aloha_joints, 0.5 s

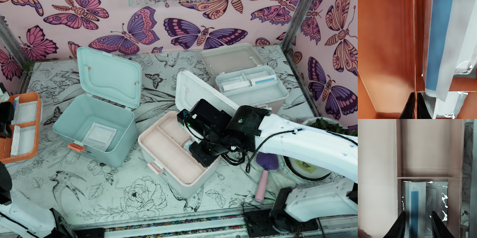R joints 52 73 57 -51 6 12, 187 -88 135, 30 24 -92, 63 -78 1, 32. L joints 25 95 94 -90 -1 17, 260 429 196, -1 0 -100, 14 -99 0, 2. Camera -128 5 782, 55 -6 -83, -10 -99 0
[0.438, 1.660, 1.648, -1.565, -0.016, 0.294, 0.03, 0.905, 1.282, 0.990, -0.895, 0.101, 0.215, 0.35]

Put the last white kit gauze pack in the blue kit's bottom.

[0.438, 1.660, 1.648, -1.565, -0.016, 0.294, 0.00, 0.904, 1.277, 0.979, -0.867, 0.098, 0.205, 0.35]
